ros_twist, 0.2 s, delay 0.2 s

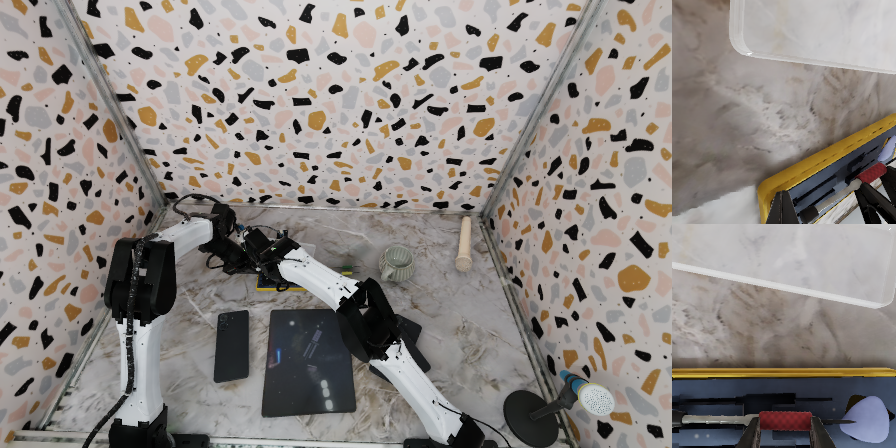R 423 86 38, 46 -1 -89, 4 -100 3, 29. L 447 172 25, 5 -56 -83, 4 -83 56, 0. Camera -99 -40 831, 68 -1 -74, 1 -100 3

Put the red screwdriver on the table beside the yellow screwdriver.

right_twist: {linear: {x: 0.002, y: -0.003, z: -0.006}, angular: {x: -0.01, y: 0.01, z: 0.00}}
right_gripper: {position: 0.022}
left_twist: {linear: {x: -0.004, y: 0.001, z: 0.000}, angular: {x: 0.00, y: 0.02, z: 0.00}}
left_gripper: {position: 0.000}
